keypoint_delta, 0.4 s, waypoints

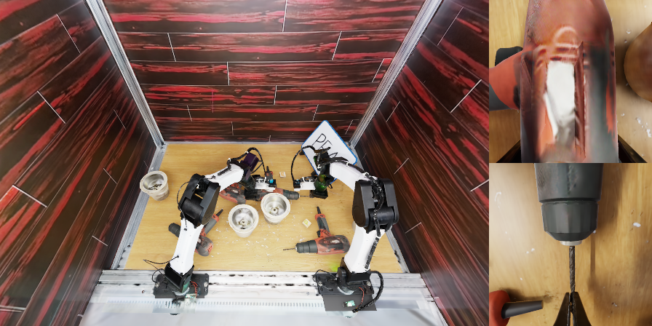R 310 850 492, -13 99 2, 11 0 99, 4. L 61 863 514, 45 89 3, -10 9 -99, 67. Camera 897, -1 78 63, 100 1 0

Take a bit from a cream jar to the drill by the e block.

R498499499500500506499500497 L500500500504496540496504460
